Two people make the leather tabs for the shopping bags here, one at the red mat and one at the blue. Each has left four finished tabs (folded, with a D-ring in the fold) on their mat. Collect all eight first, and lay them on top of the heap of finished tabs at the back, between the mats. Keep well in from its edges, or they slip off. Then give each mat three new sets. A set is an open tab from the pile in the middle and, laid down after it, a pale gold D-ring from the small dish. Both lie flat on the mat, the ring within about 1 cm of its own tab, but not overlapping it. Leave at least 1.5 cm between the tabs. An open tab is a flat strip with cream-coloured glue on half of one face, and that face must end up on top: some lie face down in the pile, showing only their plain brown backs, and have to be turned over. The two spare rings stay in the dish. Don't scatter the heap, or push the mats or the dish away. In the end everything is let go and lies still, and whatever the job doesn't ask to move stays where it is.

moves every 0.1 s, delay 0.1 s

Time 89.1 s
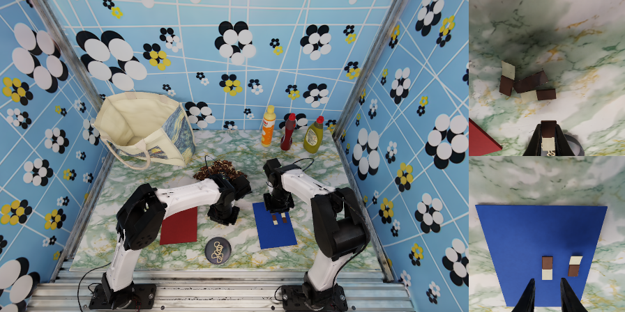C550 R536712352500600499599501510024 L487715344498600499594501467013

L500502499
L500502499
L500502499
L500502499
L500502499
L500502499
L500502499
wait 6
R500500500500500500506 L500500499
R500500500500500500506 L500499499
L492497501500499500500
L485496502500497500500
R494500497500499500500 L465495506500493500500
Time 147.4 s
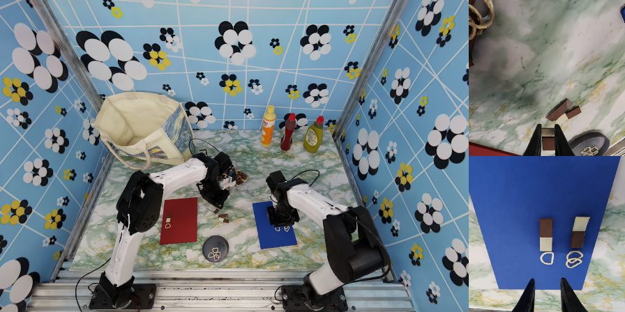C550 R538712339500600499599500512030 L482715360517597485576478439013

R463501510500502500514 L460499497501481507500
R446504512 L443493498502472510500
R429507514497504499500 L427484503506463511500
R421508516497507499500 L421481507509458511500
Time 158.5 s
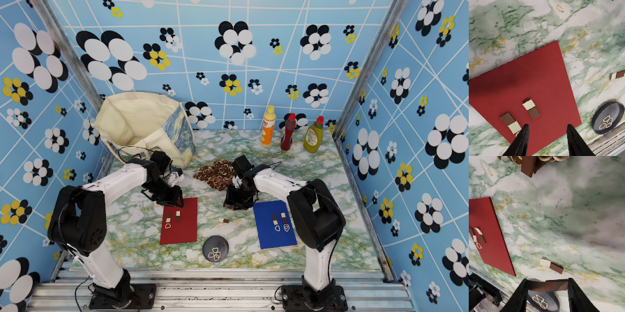C550 R491708357447585498584553494039 L444706359537593496588463469039

R478451520507496565500 L557474515536543450500
R479446519508496563500 L558472517541540448500
R482446518508496557500 L556474517545535448500
R486452514508495550500 L554475516547530449500
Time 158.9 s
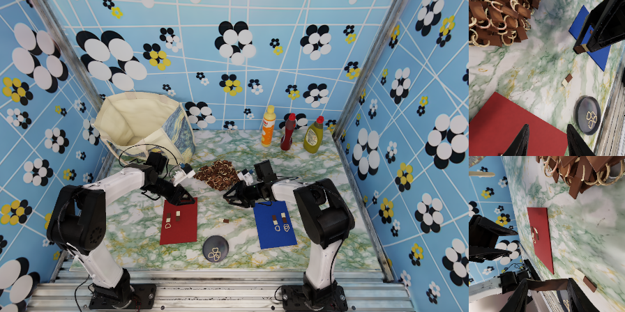C550 R488702363410543502543590491039 L459700362574567499547448429039

R491459509507495541500 L550474516547523452500
R496463506507496534500 L547470517548519455500
R499466502507496525500 L543468515544515460500
R501470499508496518500 L539467512542512464500
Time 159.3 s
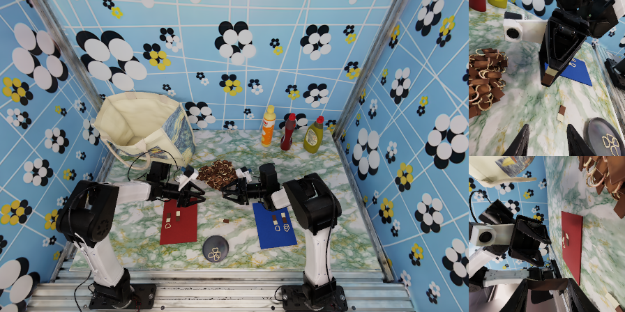C550 R484697367401513503513599491039 L470698365594534502515465408039

R502474497508497512500 L532470507536510469500
R502480497507498507500 L527473502531508474500
R503488497505498504500 L521476498525507479500
R503495498503499502500 L515478495520506485500
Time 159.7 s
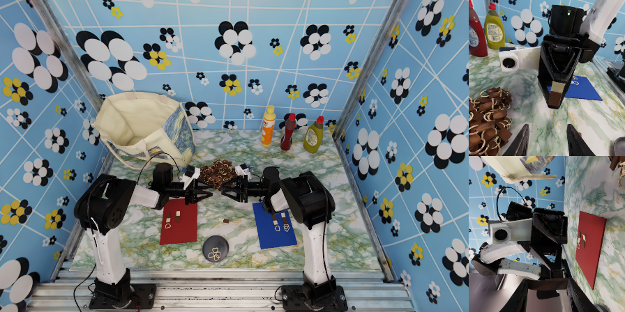C550 R484691367400502501502600495039 L477695369599513504506484402039

R503497498503499502500 L509481493515505490500
R502498499 L506484494511504494500
L505492494507504496500
L505497494504504497500
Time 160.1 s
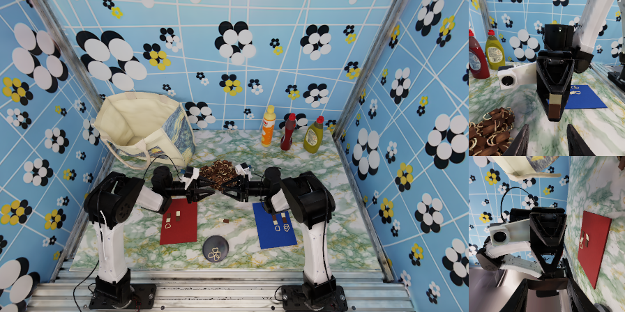C550 R485689366400500500500600498039 L479690369600504503503495400039

L505499494503503498500
R500502500 L504501496502503499500
L502502498
L501502500
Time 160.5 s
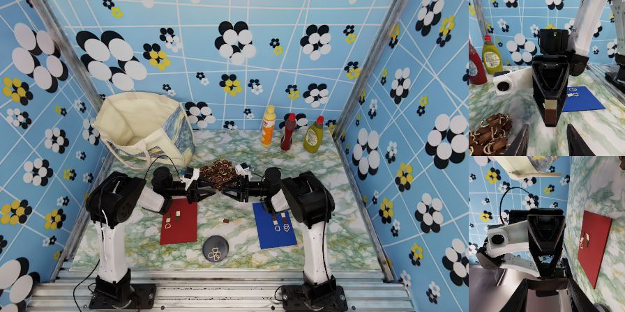C550 R485690366400500500500600498039 L480689368600502500500498400039

hold
hold
L500499502
L500499502
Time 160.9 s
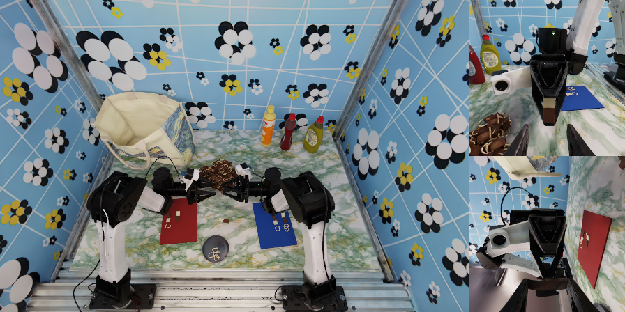C550 R485690366400500500500600498039 L480690367600502499499498400039

L500499501
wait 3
L502499500
L503499499
L506499498
L509499498
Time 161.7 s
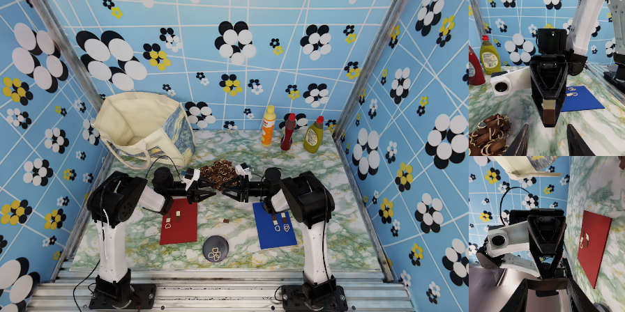C550 R485690366400500500500600498039 L480690367600501499499498400039

L512499500
L513499502
L512499504
L511501505499496500500
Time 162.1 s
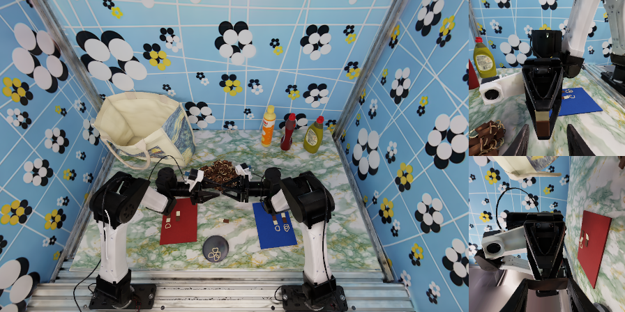C550 R485690366400500500500600498039 L484689365600501496496499400039

L508503505498496500500
L506504505498496500500
L503502505499497500500
L502500505
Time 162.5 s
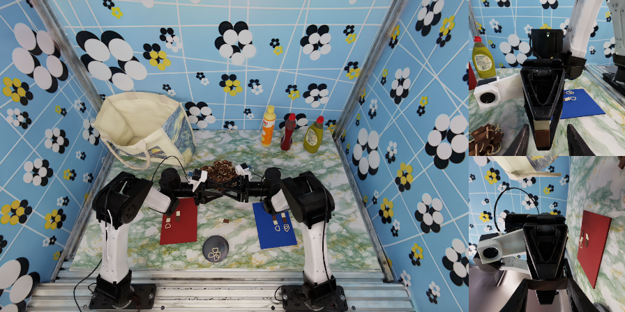C550 R485690366400500500500600498039 L487689365600501497497498400039

L501499505
L501500504
L500501503
L500501503
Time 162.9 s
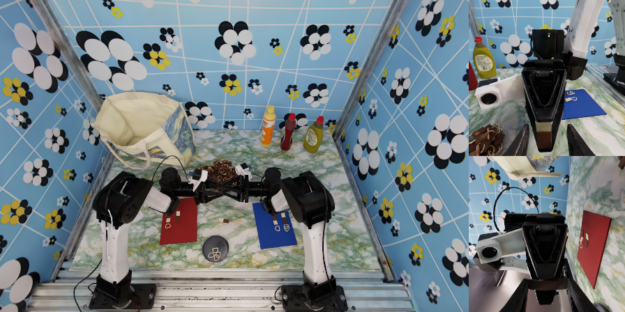C550 R485690366400500500500600498039 L487689366600501497497499400039

L500501503
hold
hold
hold
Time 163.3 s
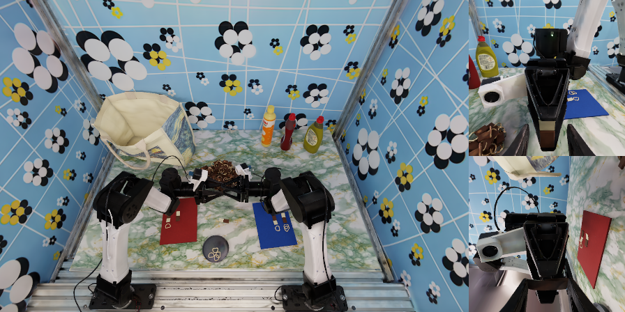C550 R485690366400500500500600498039 L487690367600501499499498400039

hold
hold
L500499499500500500469
L500500499500500500469
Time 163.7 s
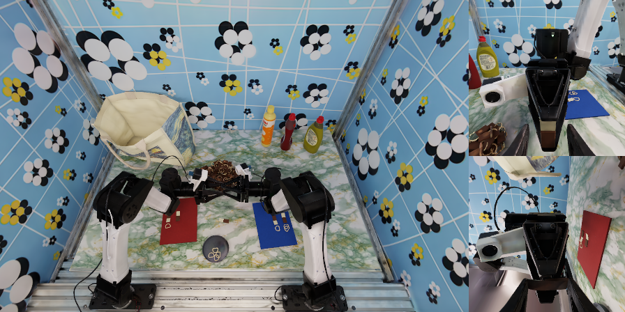C550 R485690366400500500500600498039 L487690367600501499499498400032

L500500499500500500484
hold
hold
hold
L500500499500500500505
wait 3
R500500500500500500514
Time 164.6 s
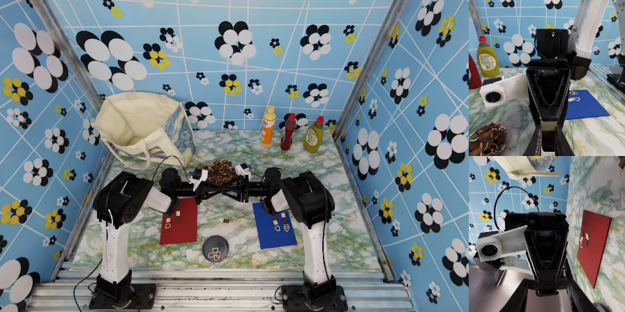C550 R485690366400500500500600498039 L487690367600501500500498400013

R500500500500500500508
hold
hold
hold
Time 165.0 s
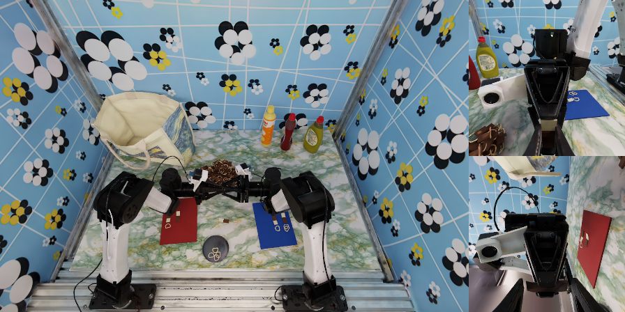C550 R485690366400500500500600498048 L487689367600501499499499400013

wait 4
L498500501
L497500500
L488500500499500501500
L480500500498500502500
L471501500494500506500
L467500498490501510500
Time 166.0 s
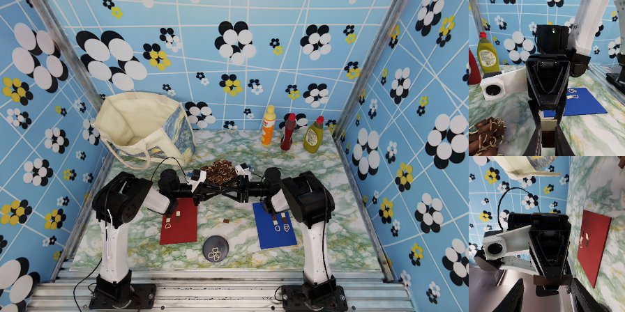C550 R485690366400500500500600498048 L484691367600503501501495400013

L472502493483501517500
L477509488476500523500
L478519484466496531500
L474527482458491538500
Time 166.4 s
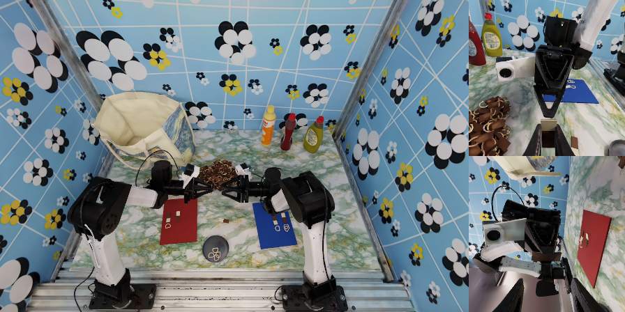C550 R485690366400500500500600498048 L477690367599517502505483401013

L467532479451482546500
L461533475447476552500
L457533472447468556500
L456533469449463556500
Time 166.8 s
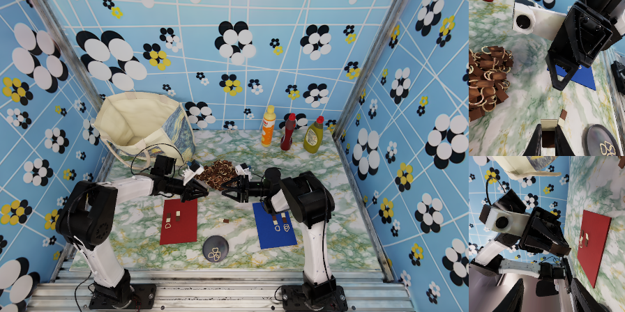C550 R485690366400500500500600498048 L470698367585552504532455416013

L459533468456459553500
L459530473463455551500
L460523479473454547500
L462519485480455544500
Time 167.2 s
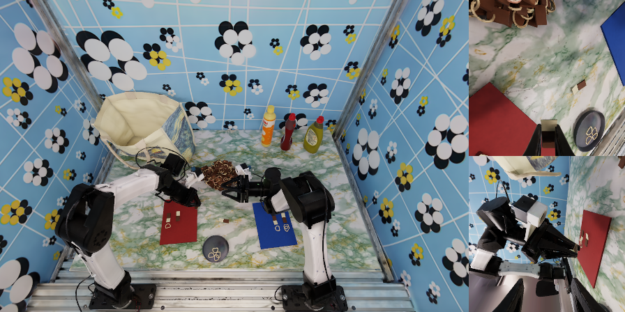C550 R485690366400500500500600498048 L461707359547588500579458456013

L466520488486459538500
L469521489490463534500
L474521491494472526500
L480519494497479520500
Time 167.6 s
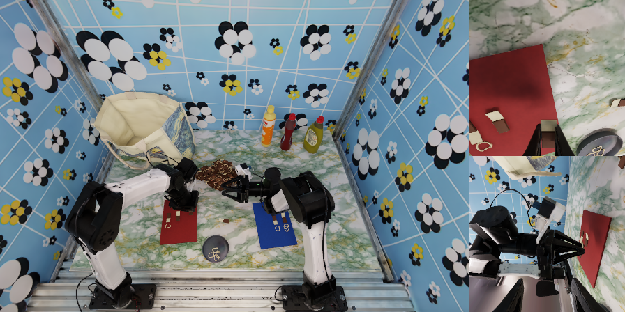C550 R485690366400500500500600498048 L454714356514599499599486493013

L486516497498486513500
L490515497498492508500
L493513496498496505500
L494512495498498504500
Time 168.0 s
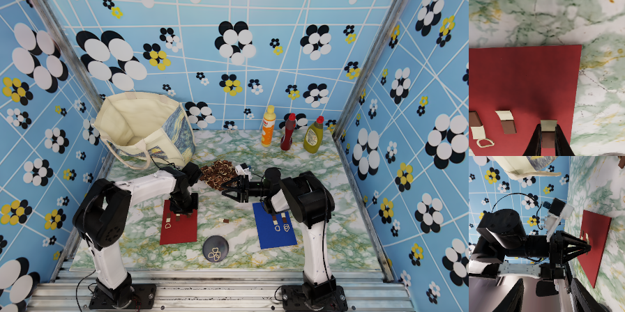C550 R485690366400500500500600498048 L450718356503600500600497506013

L495509495497499504500
L495508495497499504500
L495506495497500503500
L496504495498500503500
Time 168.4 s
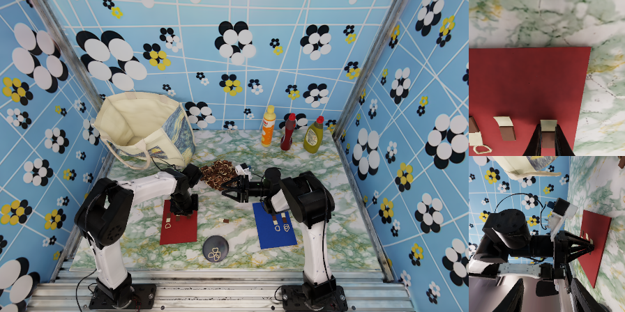C550 R485690366400500500500600498048 L450720356502600500600498508013

L496504494497500503500
L495504494497500503500
L496503494497500503500
L497502495498500502500
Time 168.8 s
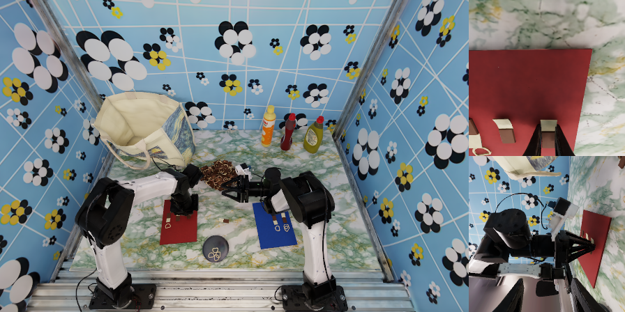C550 R485690366400500500500600498048 L450721356501600500600499508013

L498501496
L498500496
L498500497
L499500498
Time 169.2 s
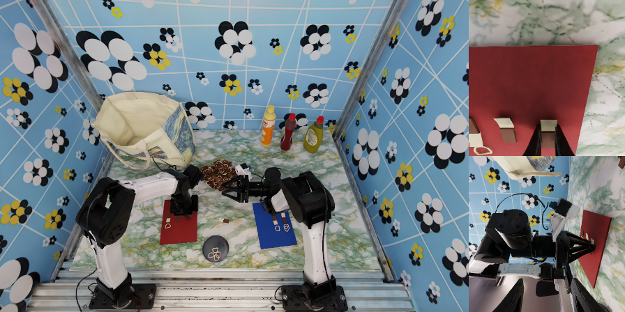C550 R485690366400500500500600498048 L449721355500600499600500508013

hold
hold
hold
R501500500500500500475 L500499500500500500514
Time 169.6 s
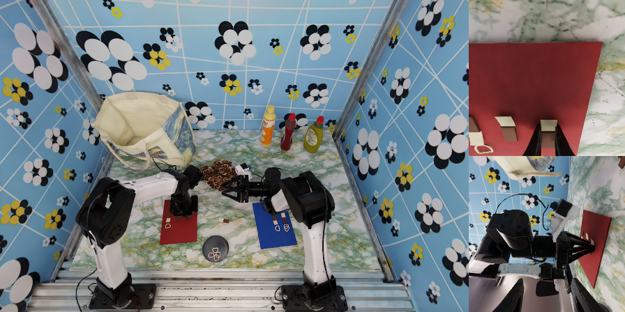C550 R485690366400500500500600498048 L449721355499600498600501508013

R501500500500500500475 L500499500500500500511
R508500500500500500487 L500490501500500500506
R515500501 L500482501
R521502499504500495500 L485474502
